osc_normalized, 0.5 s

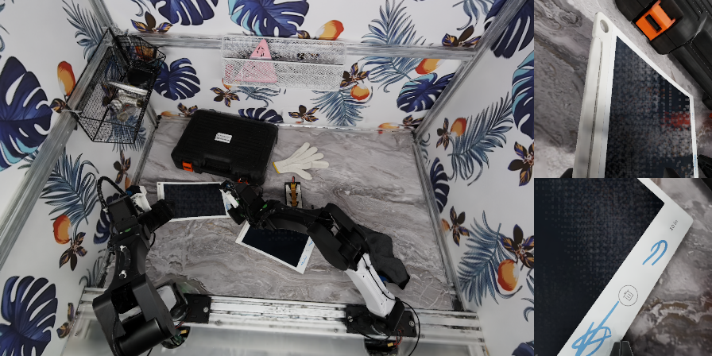R 351 176 14, 44 55 -72, 79 -62 1, 0. L 285 382 103, 74 -14 -65, 33 -78 53, 54. Camera -90 38 944, 52 2 -85, 6 -100 1

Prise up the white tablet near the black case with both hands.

[0.016, -0.036, -0.022, -0.040, -0.006, -0.026, 1.00, 0.048, -0.045, 0.161, -0.141, -0.119, 0.068, -0.15]
